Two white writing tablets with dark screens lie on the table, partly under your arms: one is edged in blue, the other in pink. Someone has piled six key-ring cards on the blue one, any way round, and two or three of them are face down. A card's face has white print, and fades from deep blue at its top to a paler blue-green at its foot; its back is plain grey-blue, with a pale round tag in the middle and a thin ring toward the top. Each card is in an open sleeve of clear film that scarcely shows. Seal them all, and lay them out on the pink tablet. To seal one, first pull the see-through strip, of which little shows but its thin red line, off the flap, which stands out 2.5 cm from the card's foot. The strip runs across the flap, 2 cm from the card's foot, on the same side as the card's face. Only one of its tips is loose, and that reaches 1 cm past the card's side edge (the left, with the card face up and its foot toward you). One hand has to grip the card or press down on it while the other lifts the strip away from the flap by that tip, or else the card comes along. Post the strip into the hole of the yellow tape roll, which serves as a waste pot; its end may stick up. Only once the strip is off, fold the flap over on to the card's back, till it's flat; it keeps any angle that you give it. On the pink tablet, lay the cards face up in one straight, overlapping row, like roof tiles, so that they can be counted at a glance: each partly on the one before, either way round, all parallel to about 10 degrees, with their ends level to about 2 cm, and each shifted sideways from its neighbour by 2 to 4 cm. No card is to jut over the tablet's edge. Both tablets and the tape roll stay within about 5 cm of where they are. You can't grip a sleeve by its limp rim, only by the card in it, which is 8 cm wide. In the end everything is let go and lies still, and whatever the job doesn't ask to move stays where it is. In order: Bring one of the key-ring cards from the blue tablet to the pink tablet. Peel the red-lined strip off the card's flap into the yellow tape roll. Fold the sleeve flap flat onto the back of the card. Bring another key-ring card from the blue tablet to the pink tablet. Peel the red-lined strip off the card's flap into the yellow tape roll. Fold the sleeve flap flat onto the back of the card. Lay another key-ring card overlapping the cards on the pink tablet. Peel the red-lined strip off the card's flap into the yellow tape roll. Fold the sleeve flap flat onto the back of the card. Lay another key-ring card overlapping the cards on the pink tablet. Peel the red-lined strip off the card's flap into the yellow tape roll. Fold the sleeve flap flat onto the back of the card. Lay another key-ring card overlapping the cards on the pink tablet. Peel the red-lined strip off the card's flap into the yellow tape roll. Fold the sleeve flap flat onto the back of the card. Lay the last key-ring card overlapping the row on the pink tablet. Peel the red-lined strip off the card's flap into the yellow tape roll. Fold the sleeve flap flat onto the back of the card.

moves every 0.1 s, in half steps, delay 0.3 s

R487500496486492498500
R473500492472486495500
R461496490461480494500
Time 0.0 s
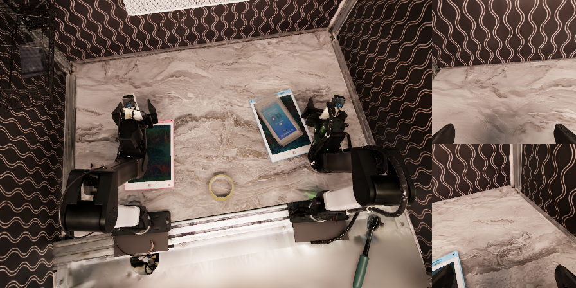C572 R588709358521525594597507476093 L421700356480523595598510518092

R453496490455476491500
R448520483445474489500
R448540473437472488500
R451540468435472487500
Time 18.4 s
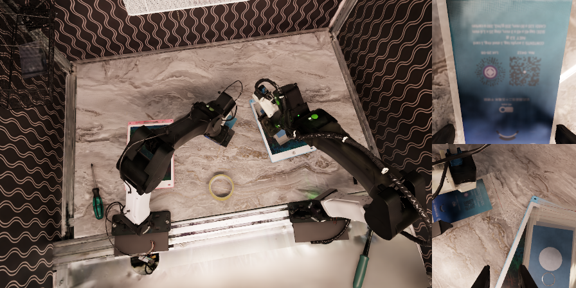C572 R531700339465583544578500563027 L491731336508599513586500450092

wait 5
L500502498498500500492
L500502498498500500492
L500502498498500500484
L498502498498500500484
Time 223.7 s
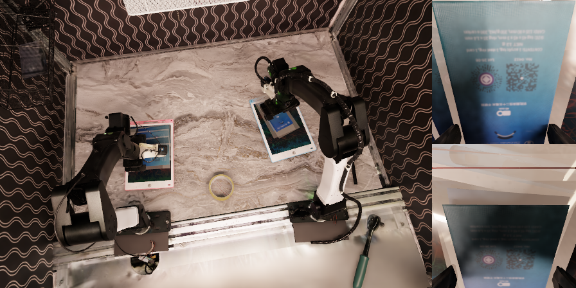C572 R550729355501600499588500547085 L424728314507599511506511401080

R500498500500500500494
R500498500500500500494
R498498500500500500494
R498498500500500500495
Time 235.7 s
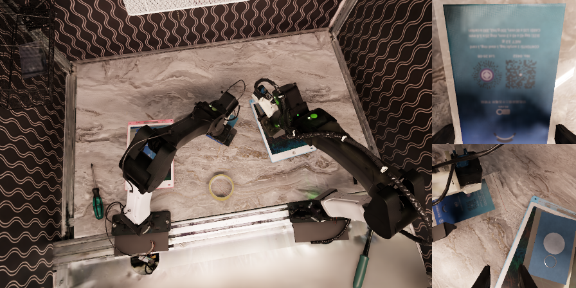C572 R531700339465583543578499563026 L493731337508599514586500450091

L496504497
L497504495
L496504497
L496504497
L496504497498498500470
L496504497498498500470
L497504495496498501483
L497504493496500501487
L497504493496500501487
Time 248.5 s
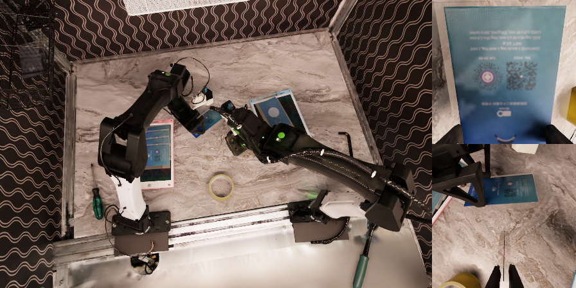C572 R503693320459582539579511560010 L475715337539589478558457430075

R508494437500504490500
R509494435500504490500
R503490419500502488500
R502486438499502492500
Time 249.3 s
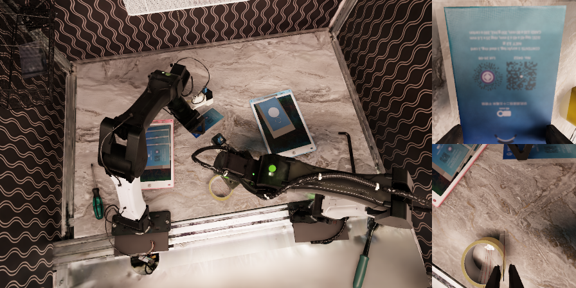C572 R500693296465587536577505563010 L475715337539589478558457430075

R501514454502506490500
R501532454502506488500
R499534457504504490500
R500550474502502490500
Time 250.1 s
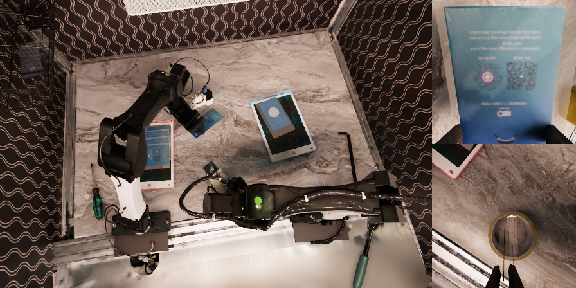C572 R497698278470589534576500565010 L475714337539589478558457431075

R490524513
R493524515
R497524516
R499522516
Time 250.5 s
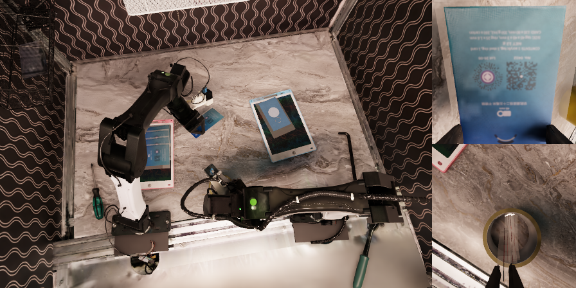C572 R496705278471589534576500565010 L475714337539589478558457431075

R498520514
R500522514
R500520512
R504516511
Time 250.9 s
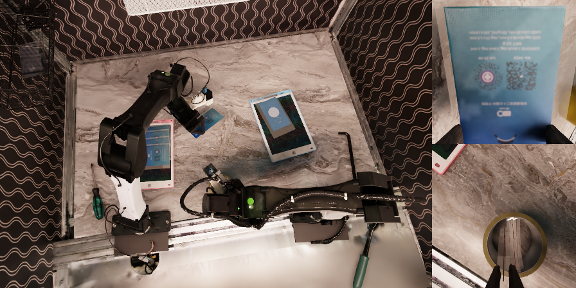C572 R495708279471589535577501564010 L475714337539589478558457431075

R504510511503498494500
R507506509503498494500
R507506509503498494500
R505506507503498494500
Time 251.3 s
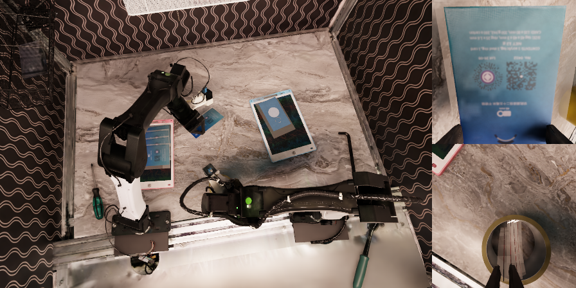C572 R495711280470589535577501563010 L475714337539589478558457431075

R505506505503498494500
R505506505503498494500
R505502505
R505500505
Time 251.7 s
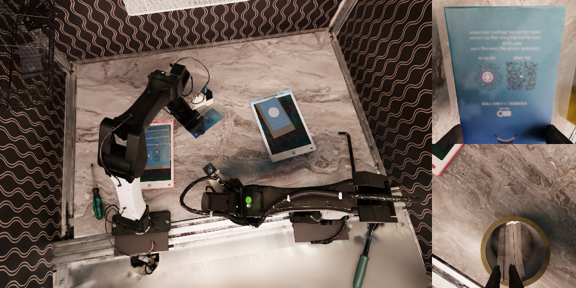C572 R495711280471589535577501563010 L475714337539589478558457431075

R506500503
R504500501
hold
hold
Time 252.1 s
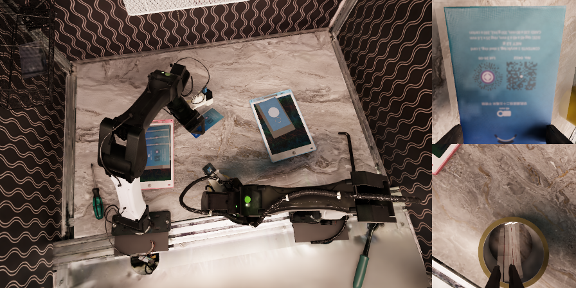C572 R495711281471589535577499564010 L475714337539589478558457431075

hold
hold
hold
hold
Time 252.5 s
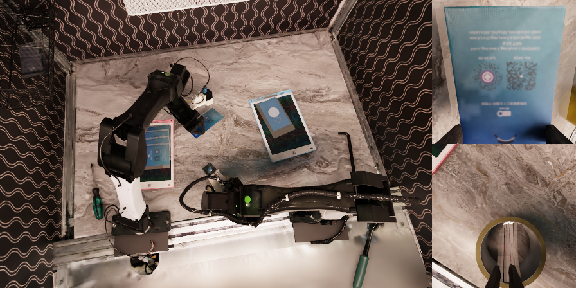C572 R495711281472589536577498564010 L475714337539589478558457431075

R500500500500502502514
R500500500500502502513
R500500500500500502508
hold
hold
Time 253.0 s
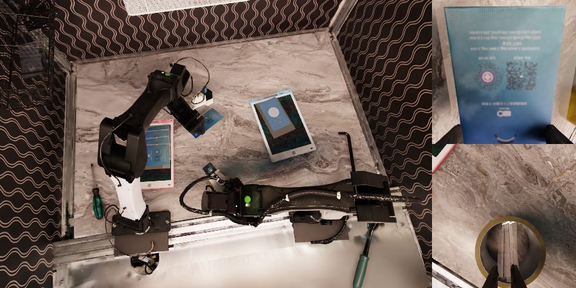C572 R495711281472589536577498564018 L475714337539589478558457430075

hold
R496464526503500505500
R498432550509500508500
R498430577512500512500
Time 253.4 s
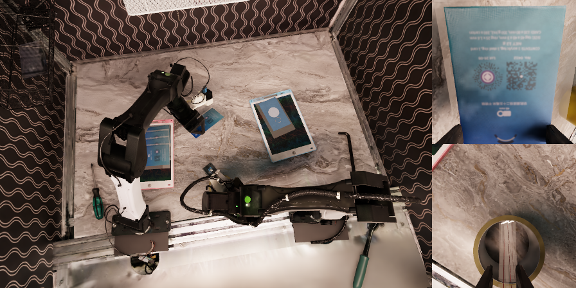C572 R496712281473589536577498564022 L475714337539589478558457430075

R495436590516498517500
R497458593518496515500
R493478568515494510500
R493486566515492510495
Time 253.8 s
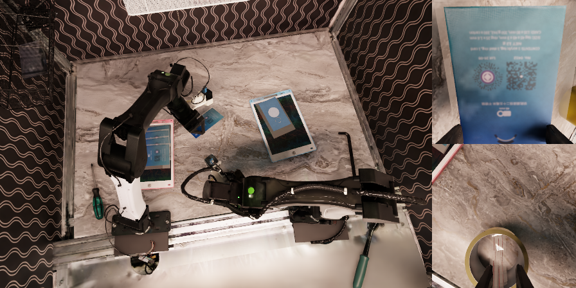C572 R496706289471587539579498562022 L475714337539589478558457430075

R488482571516490513495
R490478587517492517495
R485474566514492516500
R480472564513490518493
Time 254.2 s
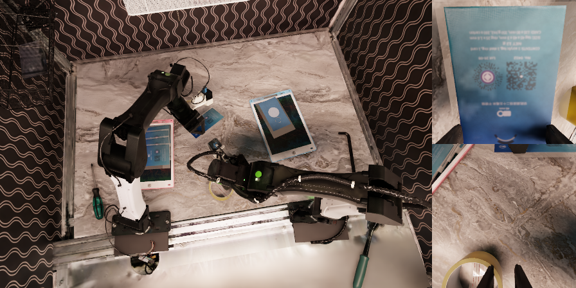C572 R497705301469584545579497561019 L475714337539589478558457430075

R479472567515488519494
R481474580517488521500
R483476566514490516500
R477476565515488519500
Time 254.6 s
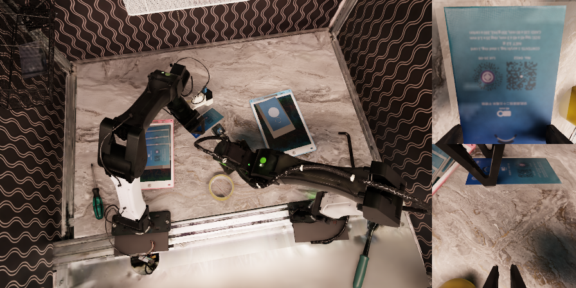C572 R498704314466579551580496560011 L475714337539589478558457430075

R475478569515488519500
R477484581515488519500
R481488568512490514500
R479490567514488514495
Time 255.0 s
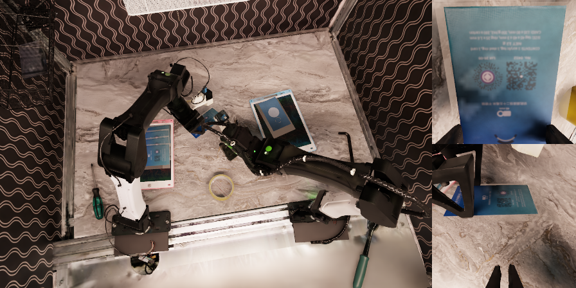C572 R499702326461573556580497560009 L475714337539589478558457430075

R475486567516488515495
R476488573516488517500
R479486566514490514500
R478490551512490514500
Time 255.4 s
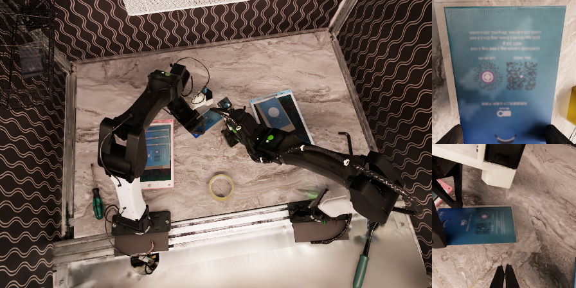C572 R500702337458568560580497560002 L475714337539589478558457430075

R476492537512488514500
R477498531510490512500
R482502525508490511500
R485506520505492509500
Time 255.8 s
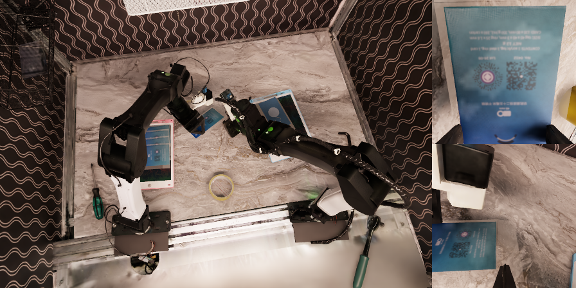C572 R501704346456565563580497559000 L475714337539589478558457430075

R487508516503492507500
R488506514503492507500
R488506514503492507500
R490508515503492507500
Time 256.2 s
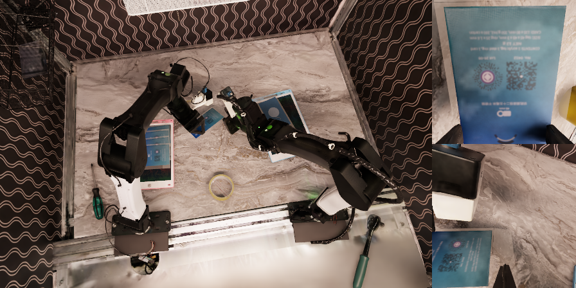C572 R500706350454562564580497560000 L475714337539589478558457430075

R488504510503492507500
R487502506503492505500
R485498504503492505500
R487496504503494505500
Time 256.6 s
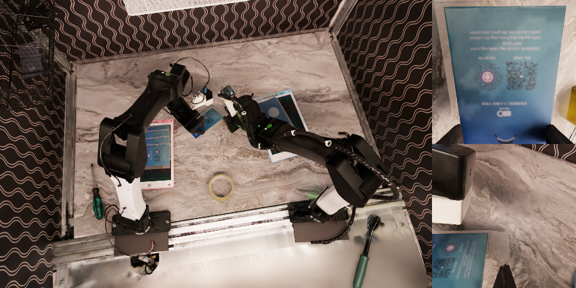C572 R500707352453562564580498560000 L475714337539589478558457430075

R488498502503494505500
R488498502501494504500
R490498500501494504500
R492498501
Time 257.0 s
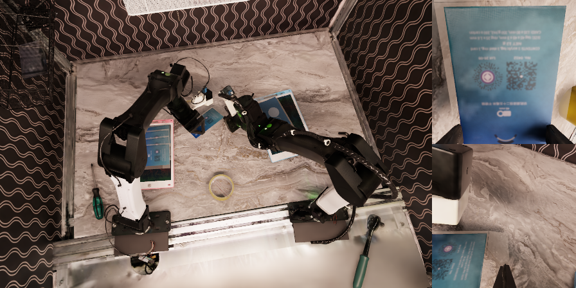C572 R500708352453561564579498561000 L475714337539589478558457430075

R496496501
hold
hold
hold
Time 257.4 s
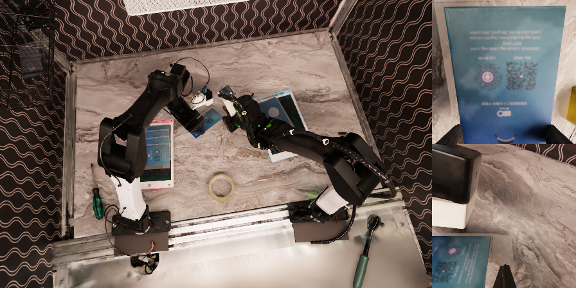C572 R499708352450560563578499563000 L475714337539589478558457430075

hold
R507520495
R512536488500502502500
R515554480
R513558480
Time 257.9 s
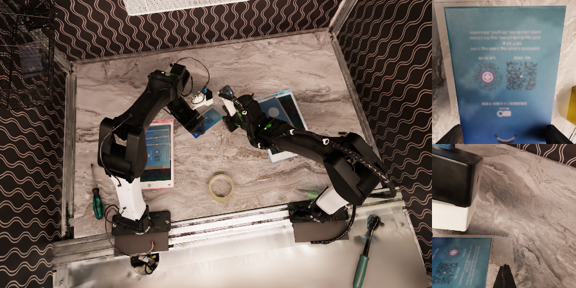C572 R498707352450559563578499563000 L475714337539589478558457430075

R506540487
R502524490
R496500497503502505500
R493490503505502505500
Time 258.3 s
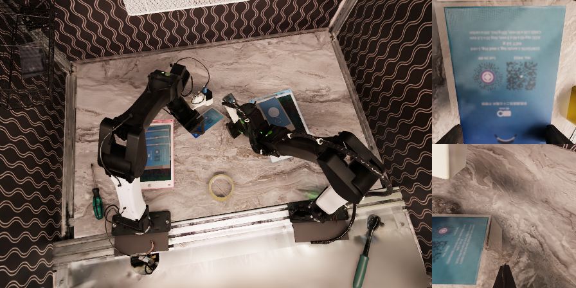C572 R502717349450561562578499563000 L475715337539589478558458430075

R494490501
R494494499
R491496494
R485498490
